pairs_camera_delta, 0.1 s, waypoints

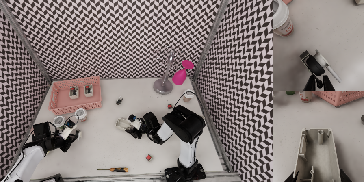R -44 219 923, -82 4 57, 38 -71 59, 56. L -342 255 832, 37 7 93, 81 46 -36, 11. Camera 874, 0 -65 -76

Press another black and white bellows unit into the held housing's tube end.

R: position x=+0 y=+0 z=+0 grip=-41 | L: position x=+45 y=-99 z=-29 rotation rx=-4.4 ry=+7.5 rz=+16.5 grip=-11
